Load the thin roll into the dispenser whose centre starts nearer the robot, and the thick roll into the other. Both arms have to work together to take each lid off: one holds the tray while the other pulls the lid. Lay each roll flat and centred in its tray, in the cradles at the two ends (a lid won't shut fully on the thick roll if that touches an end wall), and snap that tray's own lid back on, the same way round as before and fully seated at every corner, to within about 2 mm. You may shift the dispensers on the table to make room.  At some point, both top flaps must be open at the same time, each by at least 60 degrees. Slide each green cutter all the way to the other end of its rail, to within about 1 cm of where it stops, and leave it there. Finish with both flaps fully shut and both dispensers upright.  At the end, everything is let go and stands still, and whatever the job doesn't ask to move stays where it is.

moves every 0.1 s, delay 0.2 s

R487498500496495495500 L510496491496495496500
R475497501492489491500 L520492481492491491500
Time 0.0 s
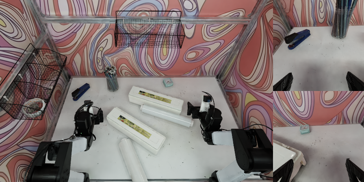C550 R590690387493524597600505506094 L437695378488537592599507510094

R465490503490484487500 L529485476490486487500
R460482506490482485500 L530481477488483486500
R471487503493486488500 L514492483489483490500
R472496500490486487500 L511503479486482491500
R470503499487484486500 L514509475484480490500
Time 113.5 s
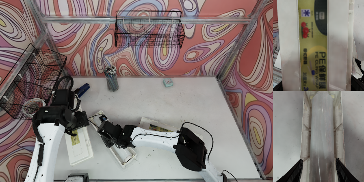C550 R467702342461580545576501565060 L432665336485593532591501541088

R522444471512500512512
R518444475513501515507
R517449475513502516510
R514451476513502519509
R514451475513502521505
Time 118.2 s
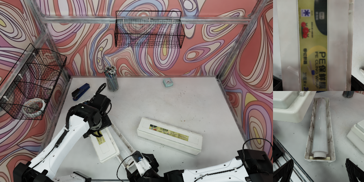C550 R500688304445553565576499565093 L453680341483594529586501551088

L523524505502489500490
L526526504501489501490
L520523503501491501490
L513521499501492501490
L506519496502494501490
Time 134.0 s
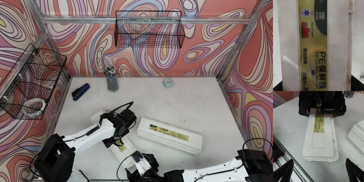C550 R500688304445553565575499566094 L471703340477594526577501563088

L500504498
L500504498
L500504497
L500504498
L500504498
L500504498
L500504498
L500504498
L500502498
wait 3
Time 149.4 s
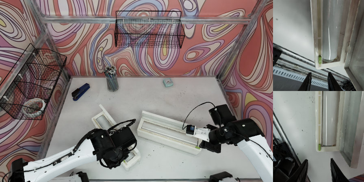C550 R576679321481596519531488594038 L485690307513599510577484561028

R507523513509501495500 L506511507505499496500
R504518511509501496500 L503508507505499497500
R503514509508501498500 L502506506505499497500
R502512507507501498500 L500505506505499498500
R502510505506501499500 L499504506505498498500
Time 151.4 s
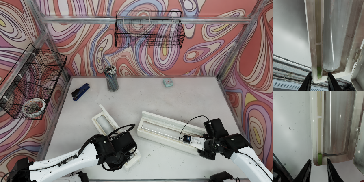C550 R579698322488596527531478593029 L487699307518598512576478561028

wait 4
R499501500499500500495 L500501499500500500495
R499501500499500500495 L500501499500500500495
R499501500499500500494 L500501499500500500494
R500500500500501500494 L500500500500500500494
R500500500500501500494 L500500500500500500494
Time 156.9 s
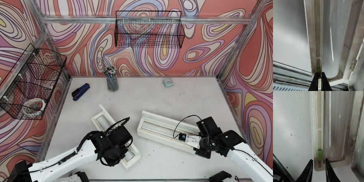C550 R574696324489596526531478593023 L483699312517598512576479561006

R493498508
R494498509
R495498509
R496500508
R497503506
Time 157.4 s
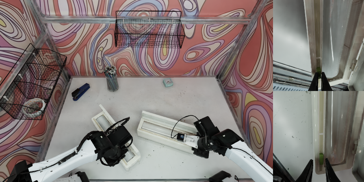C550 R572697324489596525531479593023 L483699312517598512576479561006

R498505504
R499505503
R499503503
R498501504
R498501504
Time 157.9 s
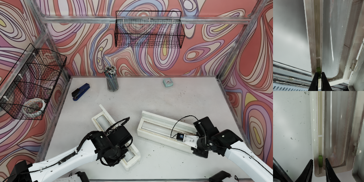C550 R572698325488596526531479593023 L483699312517598512576479561006

R498501503
R499501502
R499501501500499500495
R500501501500499500495
R500501501499500500494
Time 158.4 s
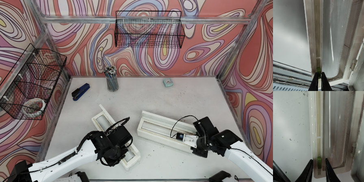C550 R572698325488595527531478592022 L483699312517598512576479561006

R500500500499500500494
R500500500499500500494
R500499500500499500495
R500499500500499500495
R500499500500499500495
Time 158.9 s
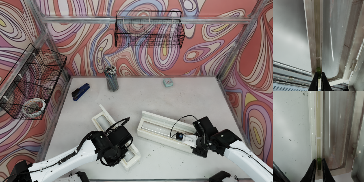C550 R572698326488596527531478592011 L483699312517598512576479561006

R500499499500499500495
R499499499500499500495
R499499499500499500495
R500499499500499500495
R496499502500500500507
R492499503
R490499504
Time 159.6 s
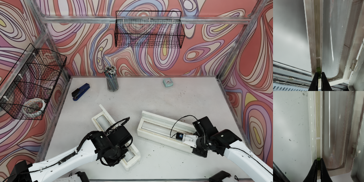C550 R572698326488596527531478592007 L483699312517598512576479561006

R491499504
R492499504
R491499503
R490499503
R490499503
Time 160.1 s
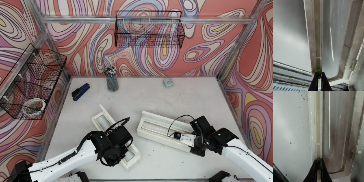C550 R569698327488596527531478593007 L483699312517598512576479561006

R493499502
R495499502
R497499501
R497499501
R497499501
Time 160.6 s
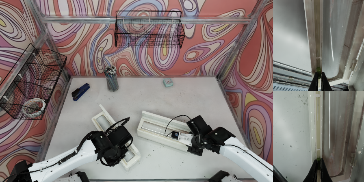C550 R567698327488596527531478592007 L483699312517598512576479561006

R497499501
R498499501
hold
hold
hold
R491499504 L494500507
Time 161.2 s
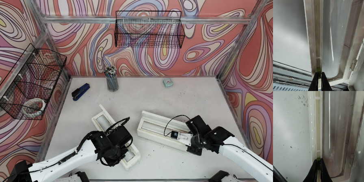C550 R566698328488596527531478592007 L483699312517598512576479561006

R482498508 L487500514
R469498513 L479500524
R462497516 L475500530
R473498513 L483500522
R472498512 L483500523
R470498512 L480500525
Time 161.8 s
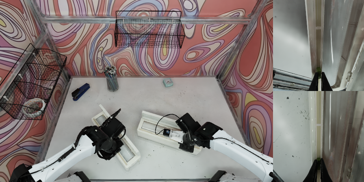C550 R557698331489596525530479593007 L477699320517598513575479562006

R473497512 L483500521
R471498513 L482499523
R469498512 L480500525
R473498511 L483500522
R470498512 L481500524
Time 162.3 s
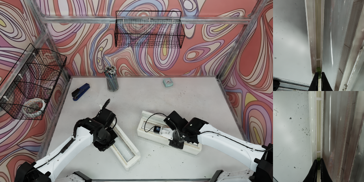C550 R546698335489596526530478593007 L469699329517598512576479562006

R469498512 L480500525
R473498511 L483500522
R470498512 L481500524
R468499512 L480500526
R472498511 L483500522
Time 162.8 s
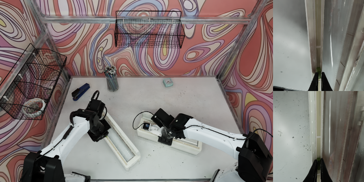C550 R534698339490596526530478593007 L461699340517598512576479562006

R470499511 L481501523
R468499512 L480501525
R472499510 L482501522
R473499510 L483501521
R478499509 L485501518
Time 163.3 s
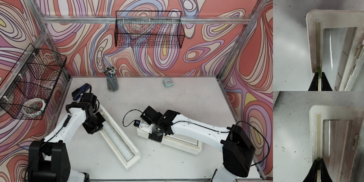C550 R522698343489596526530478593007 L453699350517598512576479562006

R476499509 L484501520
R482499507 L488501514
R486499506 L491501511
R488500505 L492501509
R487499505 L492501510
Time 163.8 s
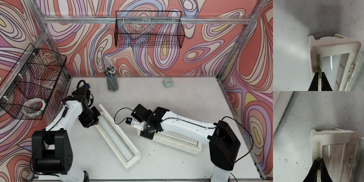C550 R514698346489596526530478593007 L447699357518598512576479562006

R488500505 L493501509
R490500504 L495501507
R491500504500500501500 L495501507
R490500504 L495501507
R489499505 L494501508
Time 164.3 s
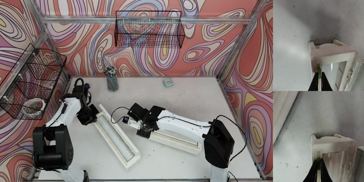C550 R510698347489596526530478593007 L444699361517598512576479562006

R492499504 L496501506
R495500503 L498501503
R498500502
R498500502
R498500502
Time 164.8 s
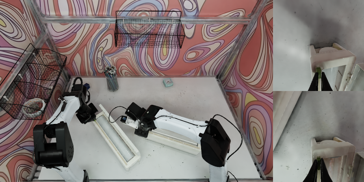C550 R508698348489596526530478593007 L442699363518598512576479561006

R498500502
R498500502
R498500502
R498500502
R498500502
R499500502
R499500502
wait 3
R501500501500500500519 L501501498500500500519
R503501500500500500519 L502500497500500500519
R504501499500500499512 L502499496500500500512
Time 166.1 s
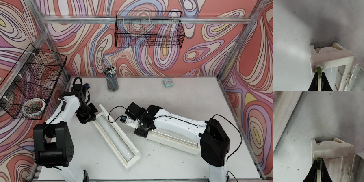C550 R507698348489596526530478593010 L442699363518598512576478561009

R506502498 L501499496
R507502497 L500499496
R507503497 L500499496
R508497496 L500492494
R509490495 L501486492
R514478492 L502473486
R518466491498500499500 L503461480500498502500
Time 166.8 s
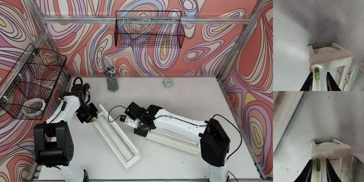C550 R506698349487595527531478593025 L443699363520597512576477560024

R527459489498500501505 L507453473502498505506
R536457488497500503505 L512451468505498507506
R536466488497500503500 L514461469504497507500
R541475486495500501505 L514468466503496507506
R543483483493499500505 L514475463501494508506
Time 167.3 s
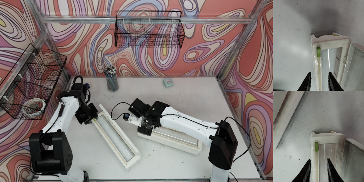C550 R511690346487596526530479593029 L445691357516598511578480559030

R540487482493499500500 L513478464501494508500
R543484483493499501506 L515475466504493508507
R543480483494498503506 L516474468506491509507
R539483483494498503500 L515477471507491508500
R540483486493498504508 L520478481510490508510
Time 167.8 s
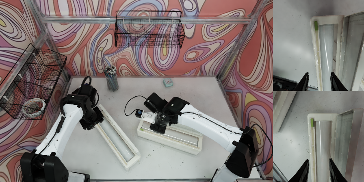C550 R526680344484596522532484593038 L453681345507599515581485557040

R539484488492497506508 L524479491512489507510
R536487490492497505505 L525480497513489506505
R528490499493496508514 L526480508515488504509
R517493509493495510513 L527480519518487502509
R510494518494495513507 L531482525519488501505
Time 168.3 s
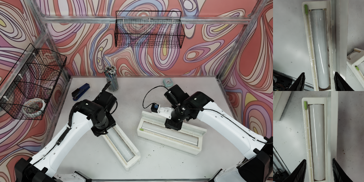C550 R541673344477596518535490593050 L466676339498597524582488556053

R504494514495495511500 L522483521516490499500
R500503507496495507500 L513490515513491498500
R499511502497495505500 L506496508510492497500
R499517501498496503492 L506504505508494497492
R500524501498498502492 L506512503506495498492
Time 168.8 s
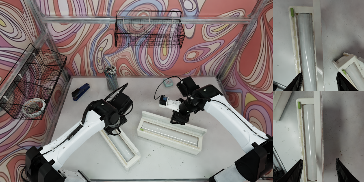C550 R546671351468594514533497594060 L476676344492593535579484559060

R500526500498499502486 L505513504505495498485
R499525500498499502490 L505512506506496498489
R498520496498499502483 L501509503506496498483
R497516492499500502488 L497506499505497498489
R497513489499500502494 L495500497505497497494
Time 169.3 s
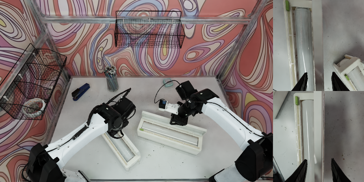C550 R546680352467594512531498595041 L477683344491593536578483561040

R498509488 L494495497506497497500
R496504486 L491493494505497498500
R495502485501501503500 L487495492504497500500
R495505484500501503514 L486499491502497502514
R495508485499501502514 L486502492500497504514
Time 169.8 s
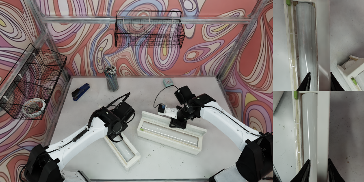C550 R546686349467594511530499595032 L476688342491593536578484561031

R497511490499502502525 L489504495500497505525
R497512493499502502517 L491506497499497506517
R499513496500502502527 L494510499498497506527
R500512499501501502519 L496512501498497507519
R500512501501501502524 L498511502498498506524
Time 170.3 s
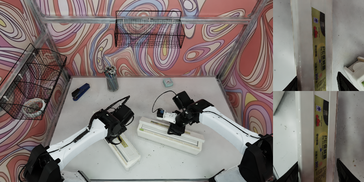C550 R545690346466594510530500595062 L473691340487593534578489561061

R501512502500501502514 L500509503499498505514
R501511500500501501508 L500505502501498504508
R501511498 L499502502502498503500
R501510496 L497498500503498502500
R501508495 L495498499503497502500
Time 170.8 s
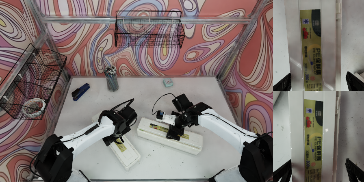C550 R544695346465593511530500595093 L473699340479594526579501562093

R501505492 L493495497503497501500
R501501490 L492493495503497501500
R503491488 L491482494503497501500
R504480486 L491471493504497500500
R506468487 L491458493504497500500
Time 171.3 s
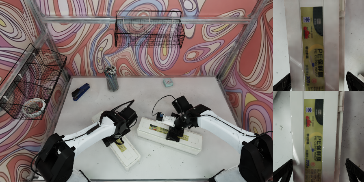C550 R544697345465593511530500596094 L472700340477594525579503561093

R506460488 L491448494505497500500
R512458479 L485446482504498500500
R522461465498502499500 L477449468503498501500
R527463459496502499500 L475452461502498502500
R528461462496502498500 L478452463502497502500
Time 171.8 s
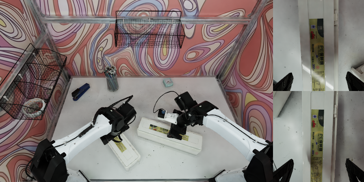C550 R544686344464592514530497595094 L471690339478594526579501562093

R519474474496502498500 L483464475502496502500
R513488482495501498500 L486477484501496502500
R509500487495501498500 L488487490502496502500
R507501491496501498500 L491489494503496501500
R505500493 L493488496504497500500
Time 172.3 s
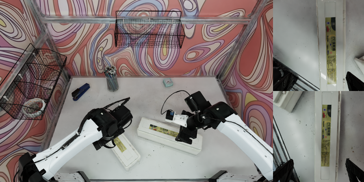C550 R551673334464592514530498595094 L466678328477594526579503561093

R505499494 L494488497504497500500
R504499496 L495489498504498499500
R503498497 L497492499503498499500
R501498499 L498496500
R500497499
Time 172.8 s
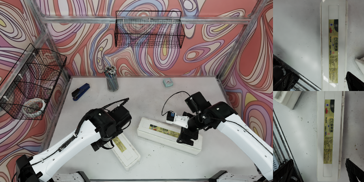C550 R552674332465593511531500595094 L465676327476593527578502563093

R500498500
hold
hold
hold
hold
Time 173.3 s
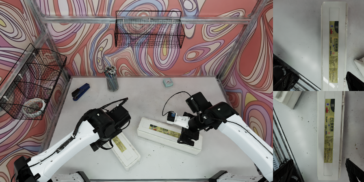C550 R552674332465593511531500595094 L464674327476593528577501564093

hold
hold
hold
hold
hold
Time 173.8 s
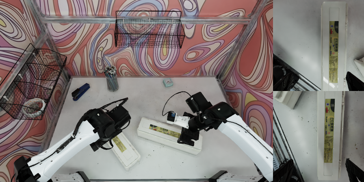C550 R552674332465593511531500595094 L464674327476593528577501564093

hold
hold
hold
hold
hold
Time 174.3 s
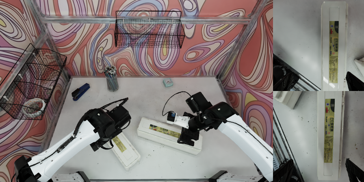C550 R552674332465593511531500595094 L464675327476593528577501564093

done
